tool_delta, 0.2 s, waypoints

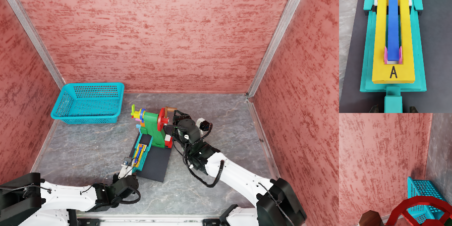R 33 629 490, -25 26 93, -6 96 -28, 43. L -161 846 335, 19 62 76, 97 0 -24, 27. Camera 882, 1 78 63, 100 -1 0

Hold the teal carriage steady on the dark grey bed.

R490487505504496499482 L503501503500501500491
